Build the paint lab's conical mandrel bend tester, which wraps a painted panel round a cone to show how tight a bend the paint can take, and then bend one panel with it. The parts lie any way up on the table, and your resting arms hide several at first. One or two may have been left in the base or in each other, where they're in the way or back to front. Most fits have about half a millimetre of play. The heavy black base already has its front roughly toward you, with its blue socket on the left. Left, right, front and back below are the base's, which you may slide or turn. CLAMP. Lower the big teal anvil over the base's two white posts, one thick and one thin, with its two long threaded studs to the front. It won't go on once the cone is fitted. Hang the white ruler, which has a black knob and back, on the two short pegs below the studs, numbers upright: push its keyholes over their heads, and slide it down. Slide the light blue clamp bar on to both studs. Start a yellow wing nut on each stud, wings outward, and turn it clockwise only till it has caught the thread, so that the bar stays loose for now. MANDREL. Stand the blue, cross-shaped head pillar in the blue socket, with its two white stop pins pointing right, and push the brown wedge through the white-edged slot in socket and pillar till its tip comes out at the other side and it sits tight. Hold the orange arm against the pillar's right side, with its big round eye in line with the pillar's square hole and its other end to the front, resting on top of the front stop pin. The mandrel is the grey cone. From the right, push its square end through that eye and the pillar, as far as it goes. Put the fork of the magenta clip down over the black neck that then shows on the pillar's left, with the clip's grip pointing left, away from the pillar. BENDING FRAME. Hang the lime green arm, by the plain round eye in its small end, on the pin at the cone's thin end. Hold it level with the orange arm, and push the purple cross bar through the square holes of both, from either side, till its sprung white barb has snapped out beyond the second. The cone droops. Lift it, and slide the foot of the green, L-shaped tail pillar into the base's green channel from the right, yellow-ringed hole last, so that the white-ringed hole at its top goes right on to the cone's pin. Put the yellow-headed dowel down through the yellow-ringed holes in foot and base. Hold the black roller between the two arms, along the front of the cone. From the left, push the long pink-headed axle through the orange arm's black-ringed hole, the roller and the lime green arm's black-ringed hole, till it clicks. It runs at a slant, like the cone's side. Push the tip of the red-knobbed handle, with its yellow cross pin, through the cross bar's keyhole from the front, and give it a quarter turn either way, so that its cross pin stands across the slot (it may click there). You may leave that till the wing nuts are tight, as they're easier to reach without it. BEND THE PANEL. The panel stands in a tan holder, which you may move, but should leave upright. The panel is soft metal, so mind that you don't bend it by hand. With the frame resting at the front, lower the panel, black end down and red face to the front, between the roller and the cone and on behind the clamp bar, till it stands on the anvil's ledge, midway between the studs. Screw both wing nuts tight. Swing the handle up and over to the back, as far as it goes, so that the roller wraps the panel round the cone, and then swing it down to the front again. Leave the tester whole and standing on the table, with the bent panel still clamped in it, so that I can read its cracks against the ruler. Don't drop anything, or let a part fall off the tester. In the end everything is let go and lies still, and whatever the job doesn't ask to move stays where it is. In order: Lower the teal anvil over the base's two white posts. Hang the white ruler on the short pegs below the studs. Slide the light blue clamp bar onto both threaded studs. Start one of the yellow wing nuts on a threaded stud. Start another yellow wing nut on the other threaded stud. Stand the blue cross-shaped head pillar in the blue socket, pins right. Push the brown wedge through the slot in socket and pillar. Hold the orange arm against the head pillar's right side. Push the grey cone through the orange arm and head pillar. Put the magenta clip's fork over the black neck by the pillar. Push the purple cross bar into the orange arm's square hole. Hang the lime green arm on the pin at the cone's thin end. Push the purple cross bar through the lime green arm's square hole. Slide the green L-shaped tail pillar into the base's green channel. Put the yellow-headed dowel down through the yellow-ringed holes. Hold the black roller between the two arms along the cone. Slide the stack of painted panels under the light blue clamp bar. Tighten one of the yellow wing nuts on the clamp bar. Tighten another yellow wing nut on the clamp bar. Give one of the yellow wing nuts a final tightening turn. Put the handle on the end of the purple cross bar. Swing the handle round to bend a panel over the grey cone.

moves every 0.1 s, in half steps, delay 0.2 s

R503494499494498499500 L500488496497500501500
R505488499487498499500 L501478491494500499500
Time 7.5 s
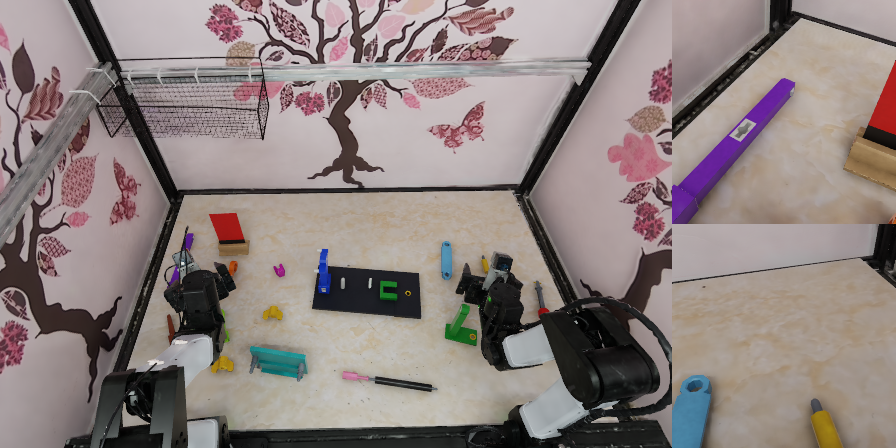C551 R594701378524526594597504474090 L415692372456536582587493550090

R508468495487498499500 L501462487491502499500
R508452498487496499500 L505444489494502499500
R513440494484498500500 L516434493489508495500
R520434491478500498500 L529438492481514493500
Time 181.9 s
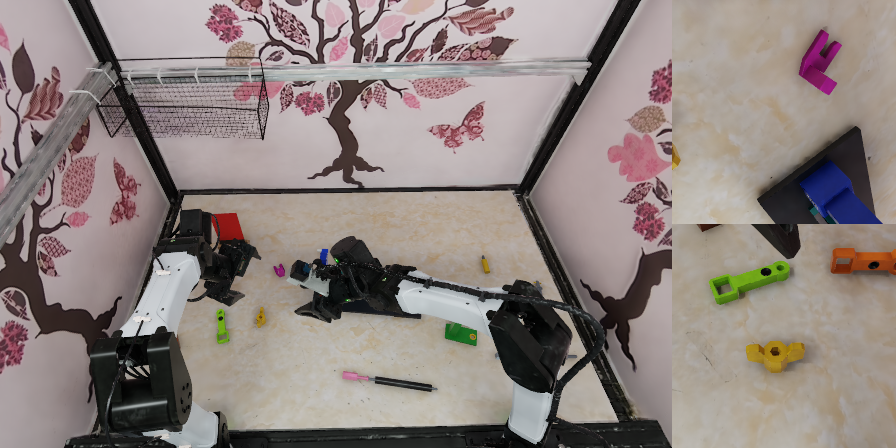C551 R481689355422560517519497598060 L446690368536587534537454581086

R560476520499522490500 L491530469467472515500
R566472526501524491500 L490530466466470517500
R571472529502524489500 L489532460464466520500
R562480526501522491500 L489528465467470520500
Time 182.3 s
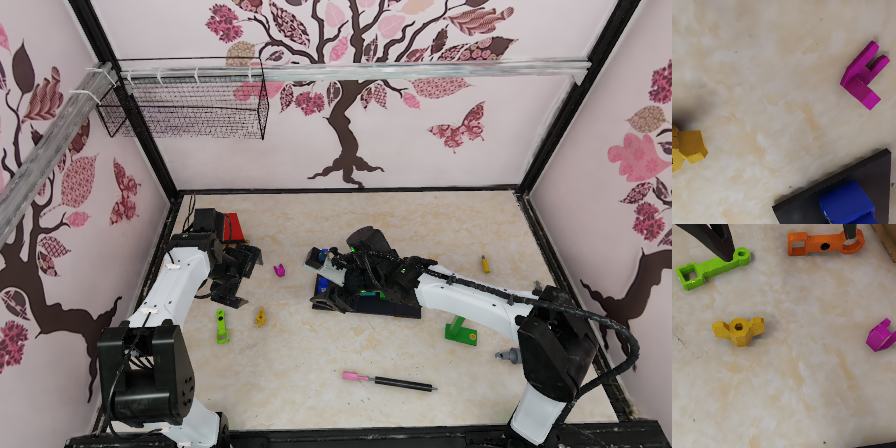C551 R490683358426562525527495596060 L447693366529592526530466589086

R568478530502522492500 L488528462465468523500
R572478532502522492500 L486528458464466528500
R558484524501518494500 L485524460469472523500
R558484535505518496500 L487524457470472526500
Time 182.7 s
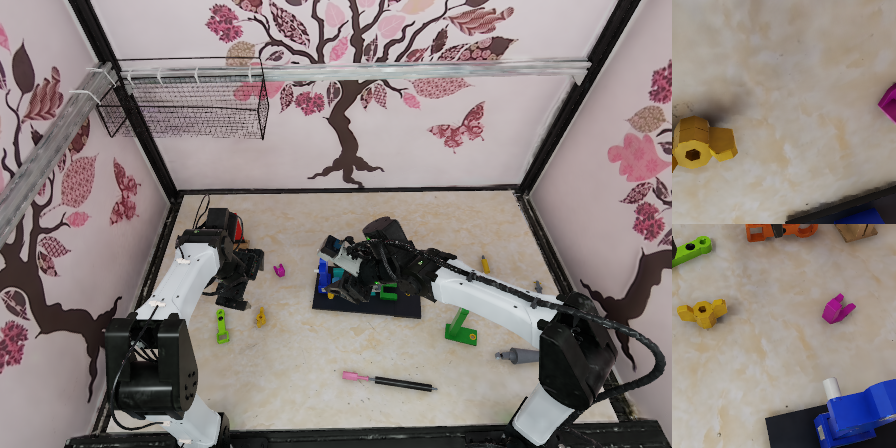C551 R499679362430564532536493593060 L448696364520596518521478595086

R557486544508516495500 L483524455469470528500
R546492540508514495500 L485520460473476526500
R545510546504514493500 L490522459474482524500
R536520545501512494500 L488524458477486523500
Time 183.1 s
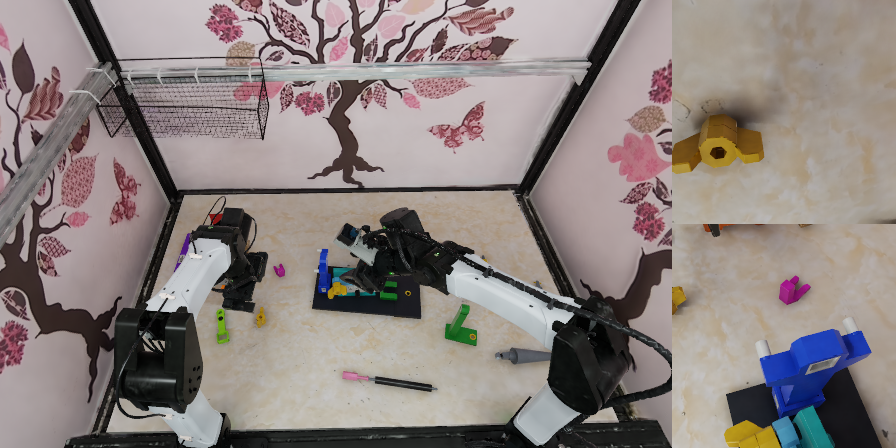C551 R508677368434565538544492589060 L449698362511599510512489599086

R533526546501512494500 L492522460479488520500
R531532549500512493500 L488520462482490517500
R523534542499510495500 L484516465483492516500
R518530539500508496500 L482516464483494516500
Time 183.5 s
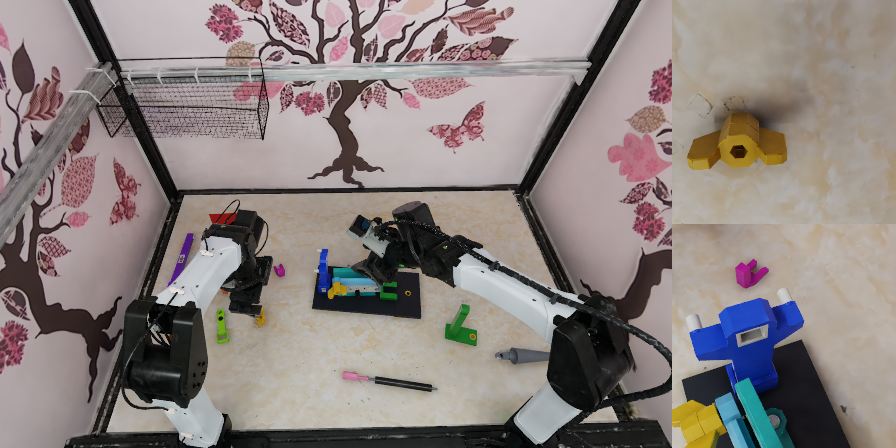C551 R515678374438566542549491587060 L451700360505600505509495599086

R516522535502506497500 L483516462483496513500
R507514530504504498500 L483516462483496513500
R507508527505504499500 L482520464484496511500
R505502526506504501500 L482524464486494512500
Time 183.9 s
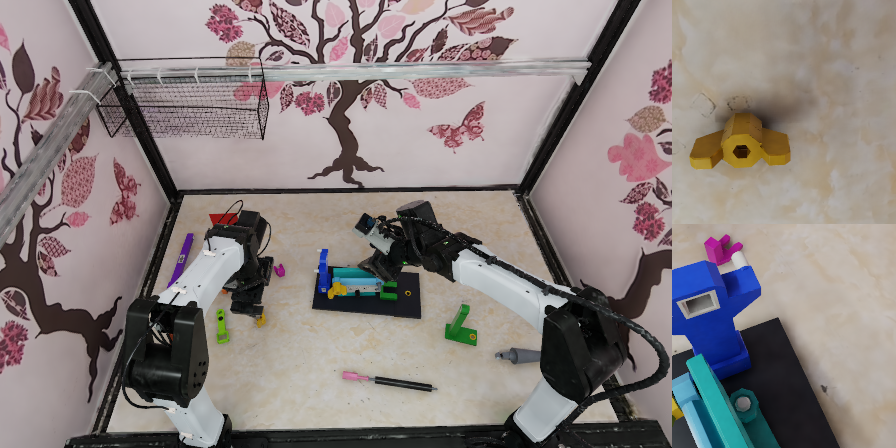C551 R519683378441569543552491585060 L451701360504600505508495600086

R508498529506506501500 L484528465486496512500
R511498528506506501500 L484532465486496512500
R509500527504506500500 L483532466487496511500
R505500522504504500500 L482528468487496511500
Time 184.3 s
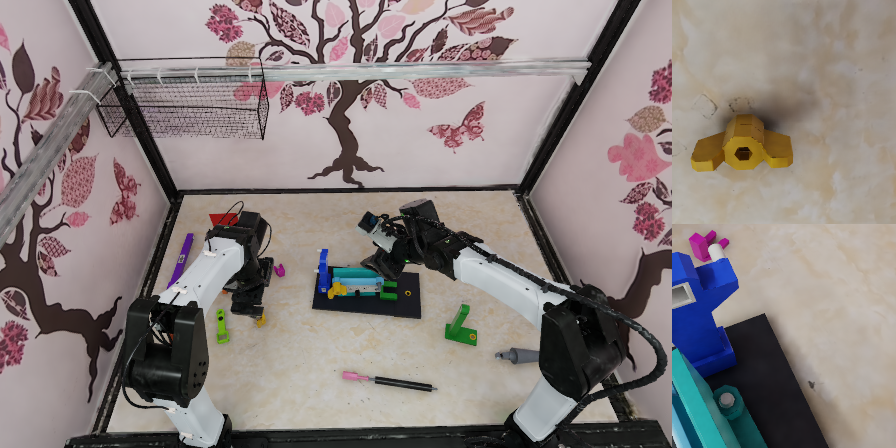C551 R521683380442568544553491584060 L452701359504600504508495600086

R500500519 L482526468487496511500
R497500517 L482522468487496511500
R497500517 L481522465486496512500
R498500515 L481522465484496511500
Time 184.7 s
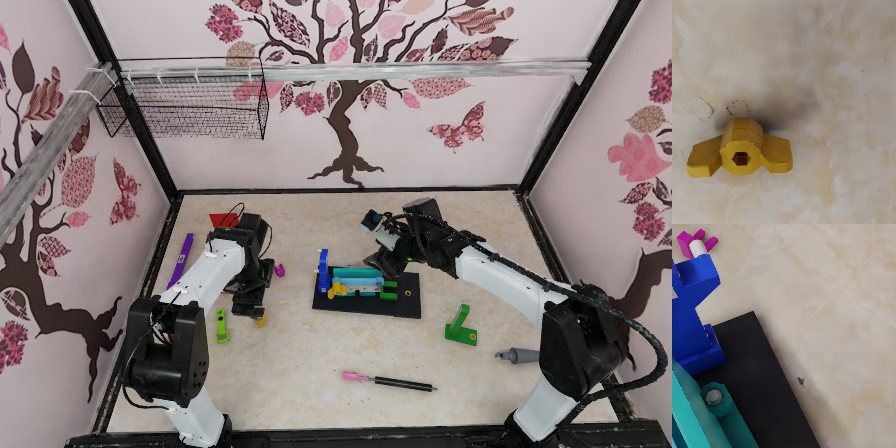C551 R522683381443568545555490583060 L452702360504600505508495600086

R498500515 L481522465484496511500
R496500514 L485518467487496511500
R495496511 L488510474489496507500
R498494508 L493504484492498505500
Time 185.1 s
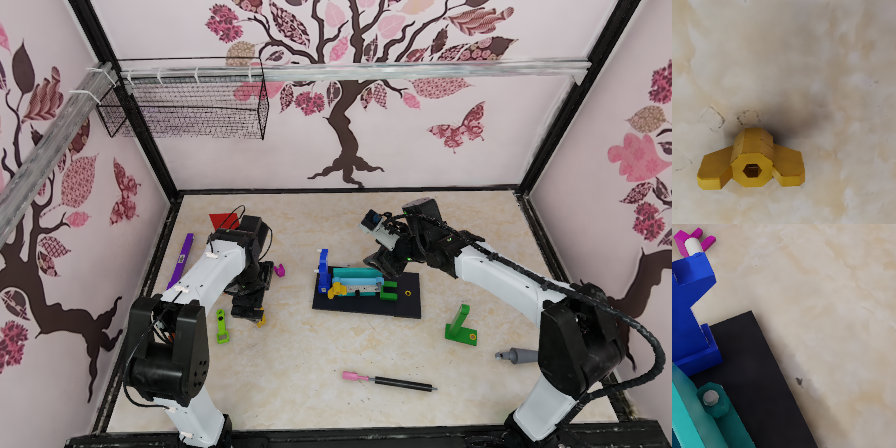C551 R522684382443568546555490583060 L451704358501600502507498600086

R499492506 L497500493
R501496503
hold
L502498501
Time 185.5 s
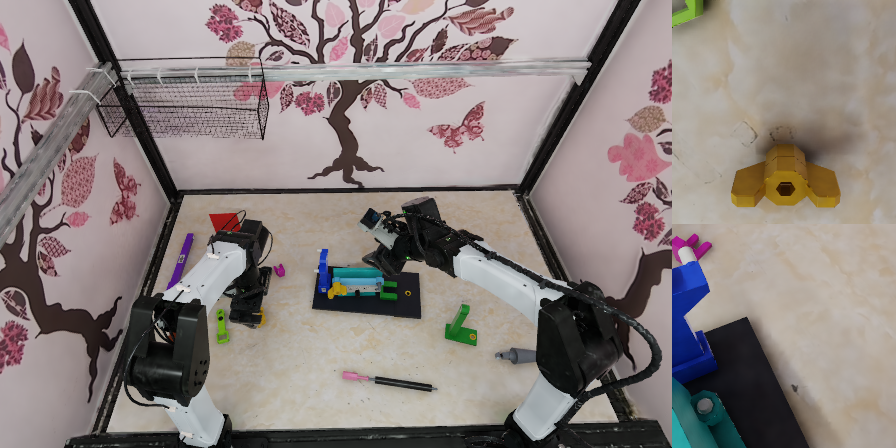C551 R522683383443567547555489583060 L449705355498600498506502600086

L502498504
L502498504
L502498504
L502496504
L502496504
L501496503
L501496503
L504514512505500499500
L507532519509500496500
L505548515508500498500
L502556504
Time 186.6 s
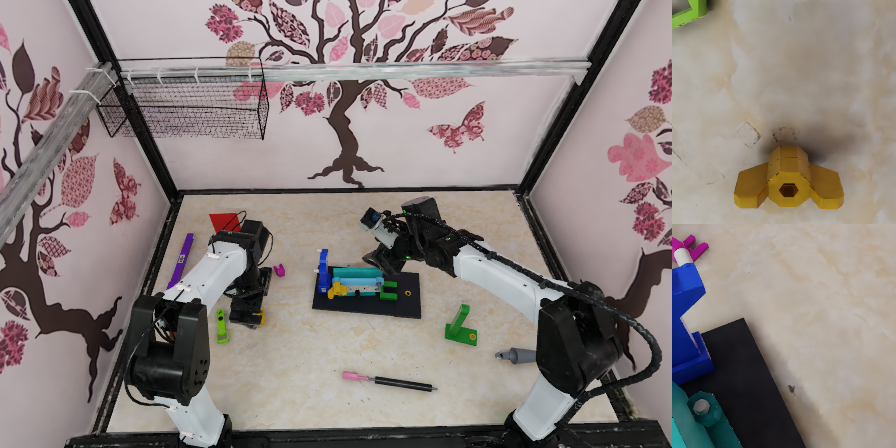C551 R522683383443567547555489583060 L449705355498600497506503600086

L501552498501498498500
L502534501
L502528504
L503528499
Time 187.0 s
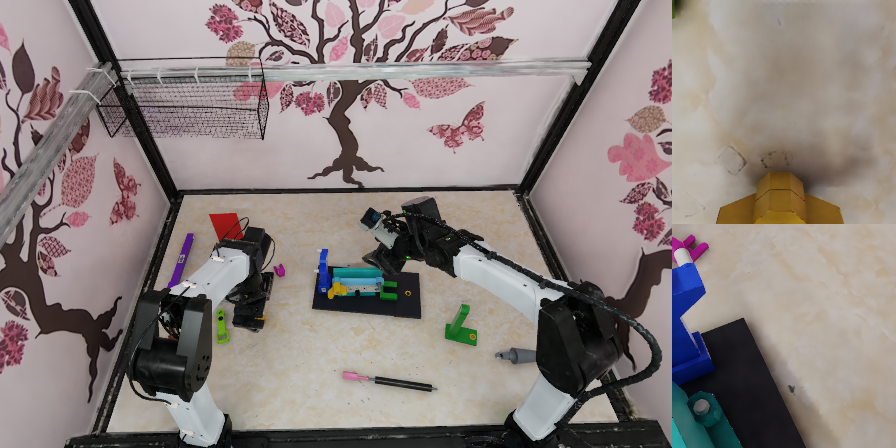C551 R522683383443567547555489583060 L450712356498600499506501600086

L500530496498500499500
L500532493
L501530494
L501530491
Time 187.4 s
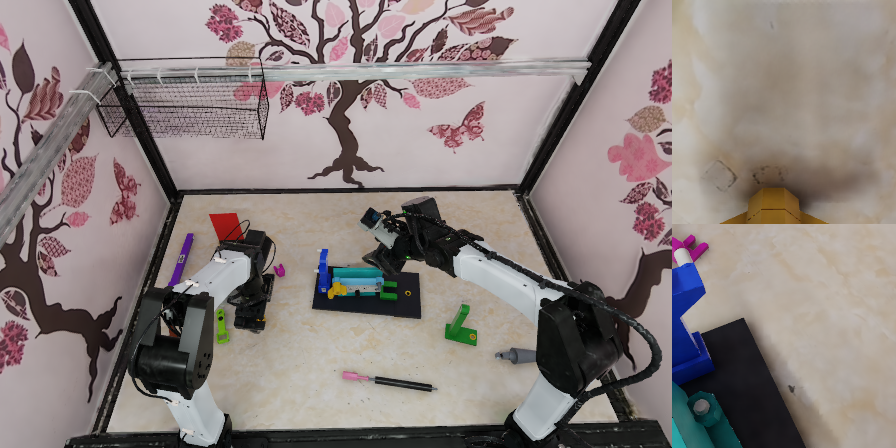C551 R522683383443567547555489583060 L450715356499600500506500600086

L501526491
L501520494
L500514496
L500512496
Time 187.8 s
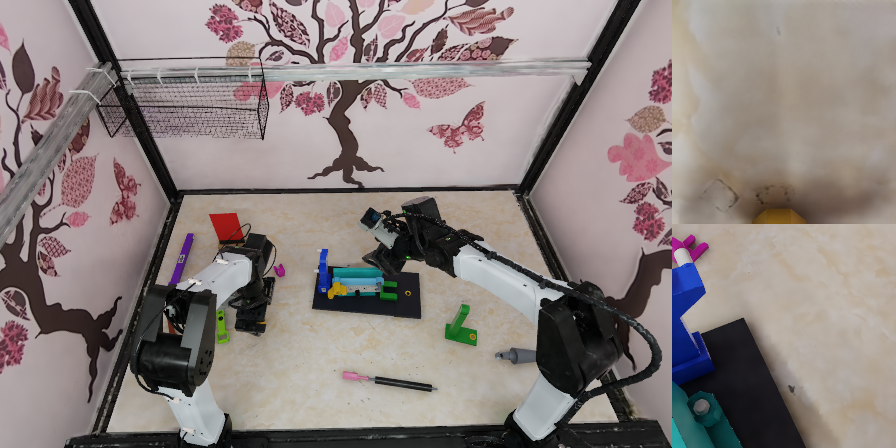C551 R522683383443567547555489583060 L450718356498600499506501600086

L500512493
L500512493
L501510494
L501506498
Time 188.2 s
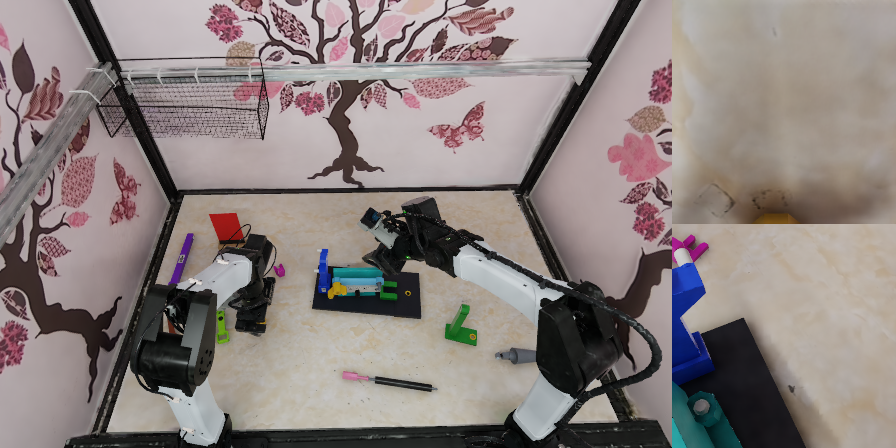C551 R522683383443567547555489583060 L450718356499600500506501600086

hold
hold
L501500498498500499460
L499500497497500501460
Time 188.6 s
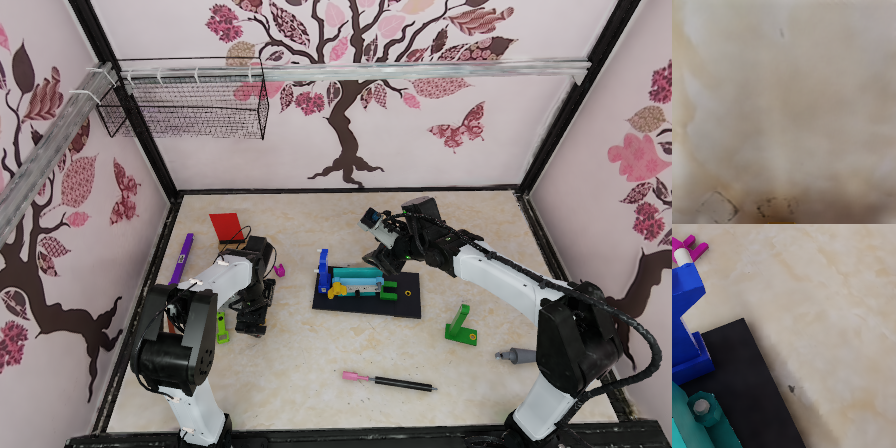C551 R522683383443567547555489583060 L450719356499600500506500600086

L499500497497500501460
L499500497497500501460
L499500497497500501460
L499500497497500501460
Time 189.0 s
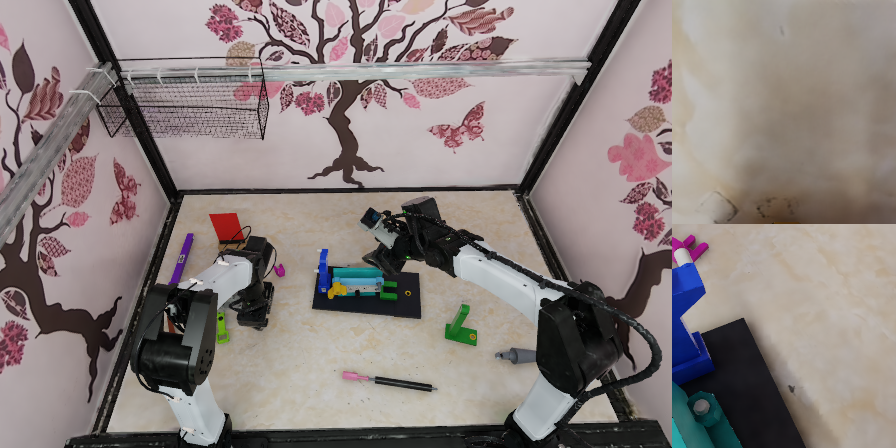C551 R522683383443567547555489583060 L450719356499600499506501600049

L499500497497500501460
hold
hold
hold
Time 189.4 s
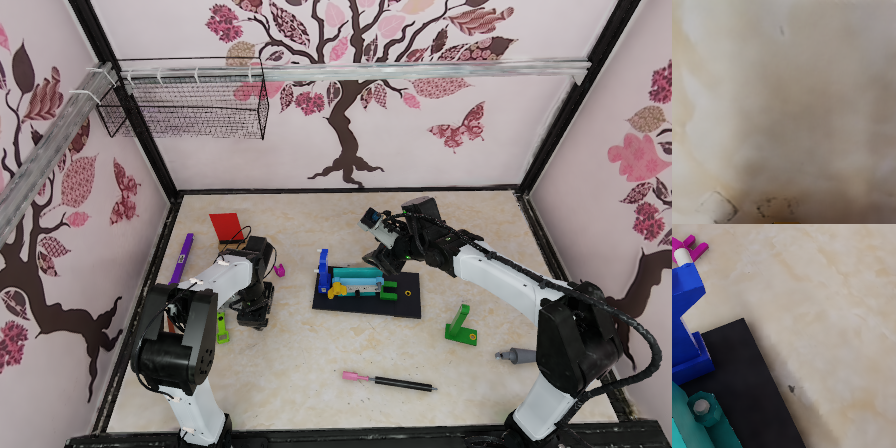C551 R522683383443567547555489583060 L450719356499600499506501600049

hold
hold
R507510485498486492500 L500472500500500500490
R512518472495472485500 L501446503503502499490
R519520465493460481500 L509446508507508504490
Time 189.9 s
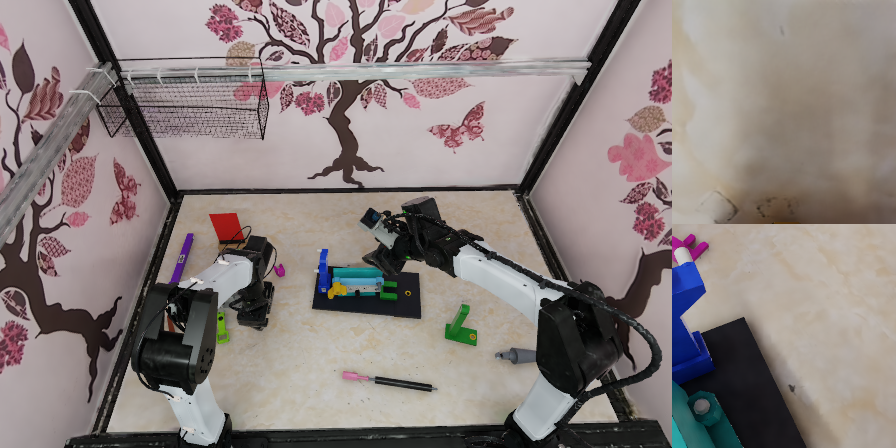C551 R522684383443568547555489583060 L450719355499600498506502600049

R525512466492454483500 L518452516513516510490
R531500468489450487500 L544458520523528512490
R534502464487446490500 L563458527530538512490
R524510465486456492500 L550458533531530507490
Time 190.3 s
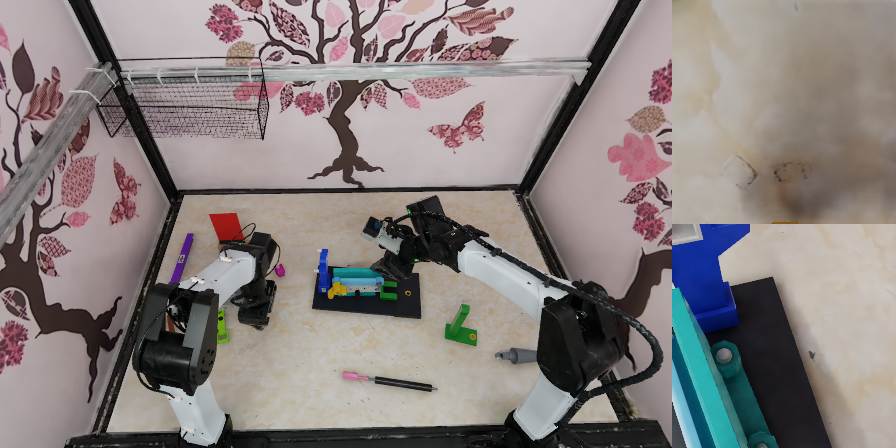C551 R525686379443573537543487590060 L451716354497600495508505600049

R524512461483458497500 L555458541535528505490
R525506459484458500500 L562456547537530504490
R525500466485462502500 L562454547537528504490
R530496469484464507500 L578458538537532501490
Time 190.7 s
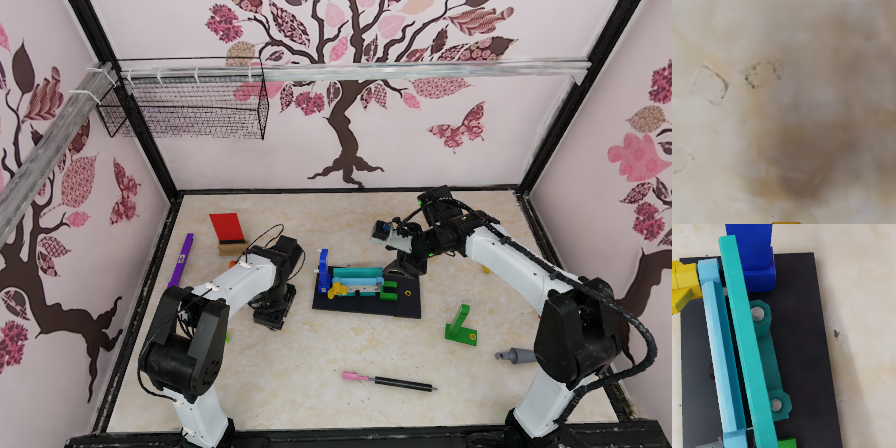C551 R531684376441577522521489597060 L461714354491600501527501596049

R531496465482464510500 L578466529534534502490
R527498467482468510500 L567470525531528500490
R529500471480472514500 L572474516529530499490
R531502472479476515500 L575478511529530499490
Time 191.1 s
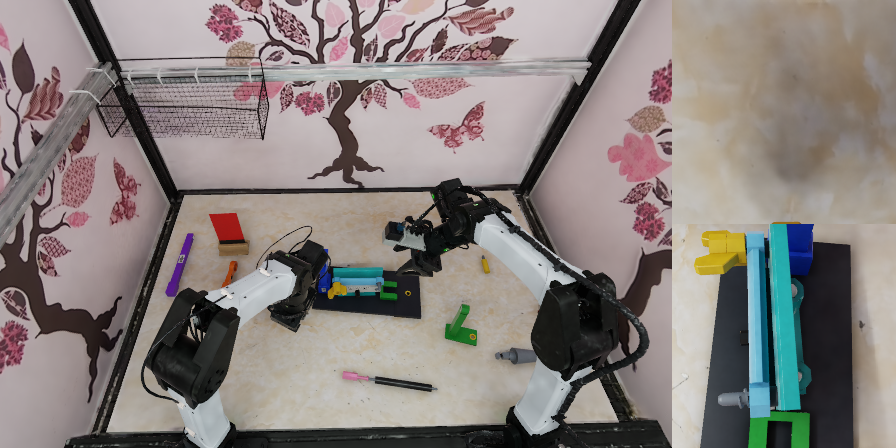C551 R536682374438577512508491599060 L471713354490599510542495591049

R529502476479482515500 L569480509526528500490
R531502477478484517500 L576482502527530498490
R529500476479486520500 L577484500528530496490
R525500478479488520500 L568484504528526496490
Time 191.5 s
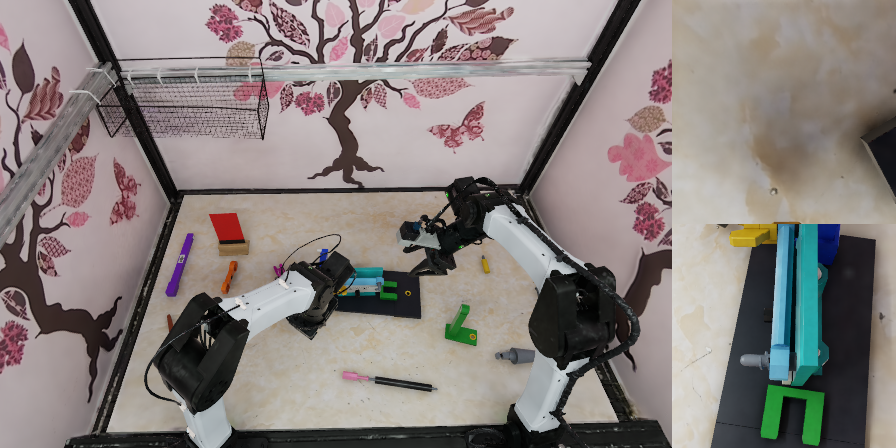C551 R543682373434575502498496600060 L484712351491598519558490581049

R521498480480490518500 L575484504531528495490
R516496482481492519500 L577484507535528496490
R510494483482494517500 L571484510535524496490
R505496484483496516500 L580484511539524493490
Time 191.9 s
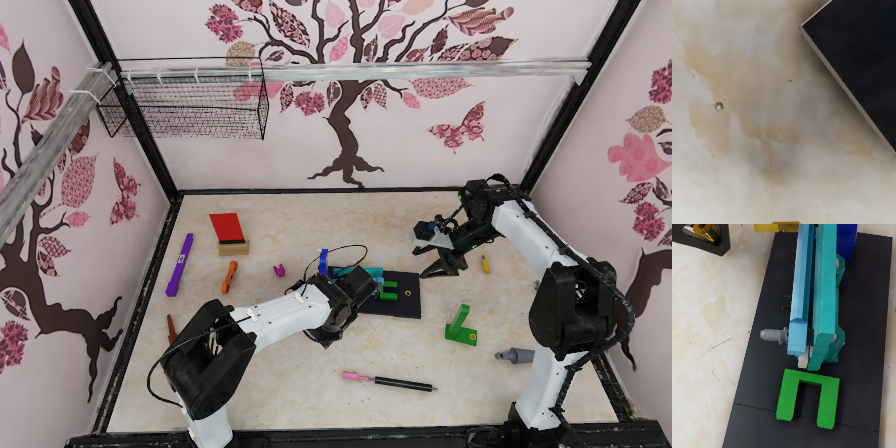C551 R549682372430571496494500600060 L496712347495596527570484569049

R498498487484498511500 L582482515543522491490
R493498489485498509500 L576480518541518490490
R495498490485498509500 L583476529548514483490
R494500491486500508500 L587472541554510477490
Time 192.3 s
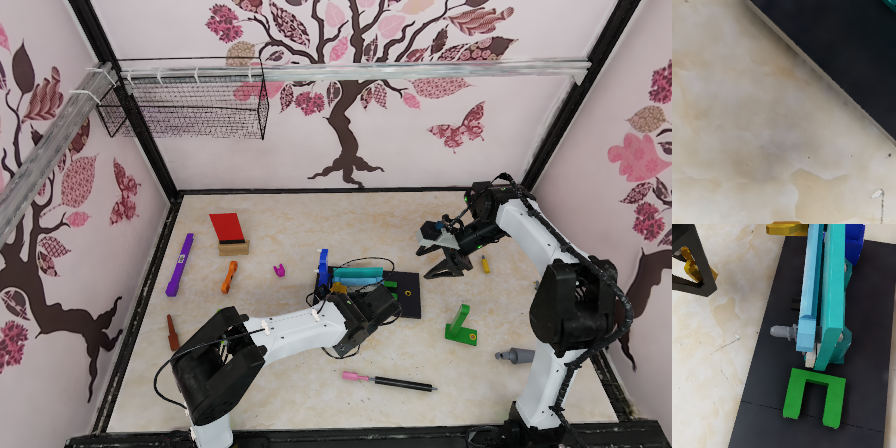C551 R550682371427568494492500600060 L507712344500592539579476556049

R494500491484500507500 L570472543546506479490
R496502491487500506500 L570468550549500474490
R498500492491500504500 L571462560552494468490
R501498494493500503500 L570460566557490464490
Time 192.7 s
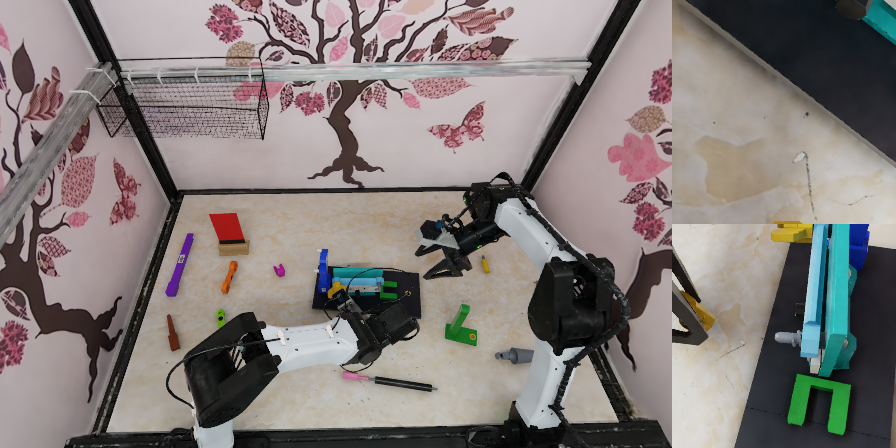C551 R550682371426567491491503600060 L517712345508584553581464546049

R501498498 L570456566559488461490
L561446565561484458490
L558436563561480453490
L550428556561478450490
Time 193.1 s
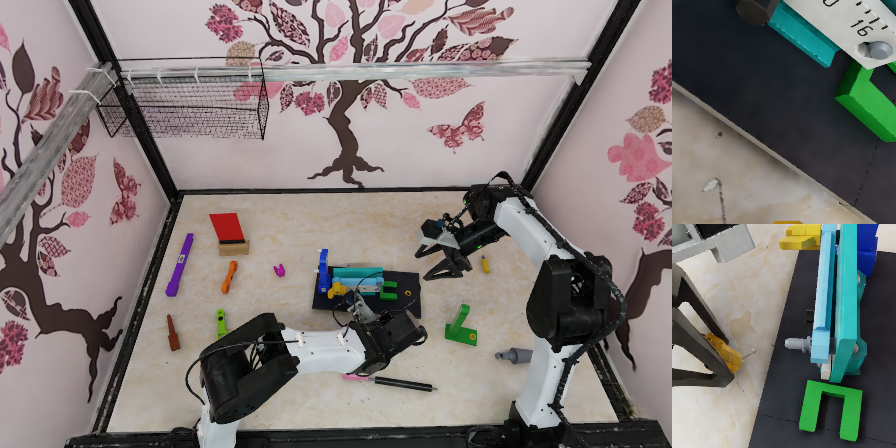C551 R550682370425565489491507599060 L525714350514572568576448539049

L543422549559476449490
L531420542556474447490
L522416537555472444490
L511418528552470442490
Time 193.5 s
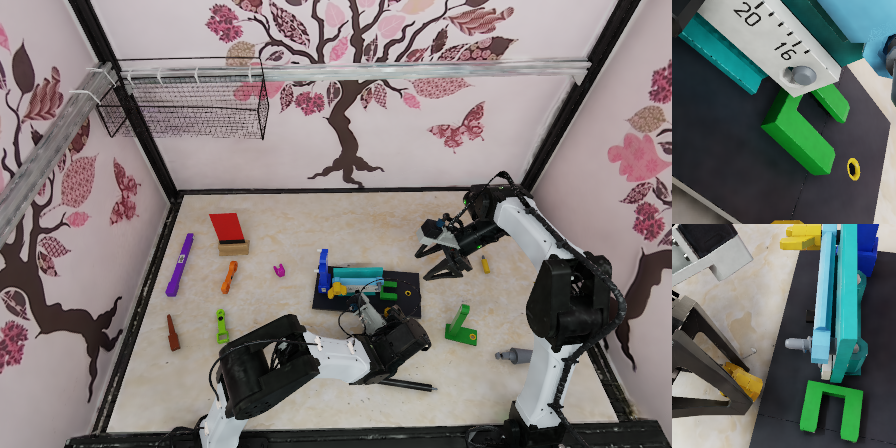C551 R550682370425565488491507599060 L530712355518553583565430531049

L501418522550468441490
L492420514546466439490
L481420507545466438490
L471424501541466436490
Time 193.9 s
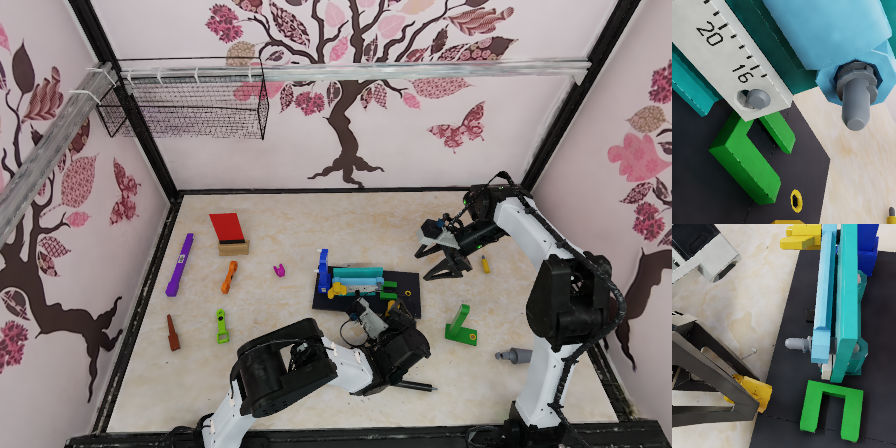C551 R550682370425565488491507599060 L532710358516533593549416522049

L463428496538464434490
L458434493534466432490
L455438489532468433490
L464444490524476445490
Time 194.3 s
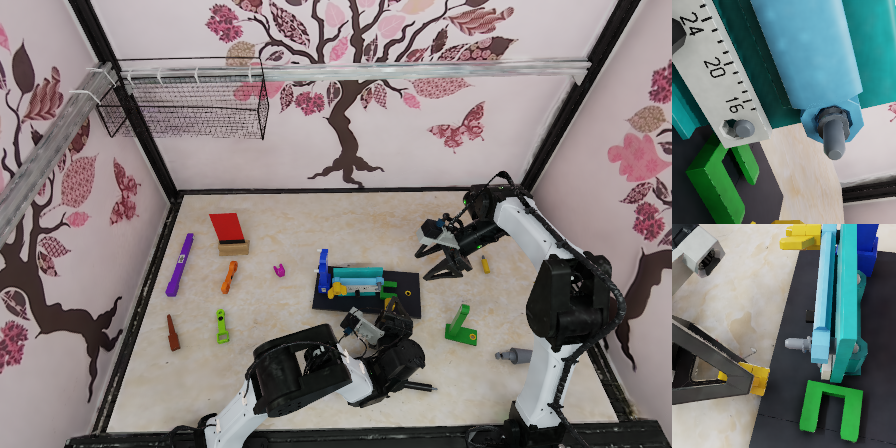C551 R550682370425565488491507599060 L529707357508516598530405513049

L472456492520484456490
L481468493514490466490
L484476495511494474490
L487476502508496479490
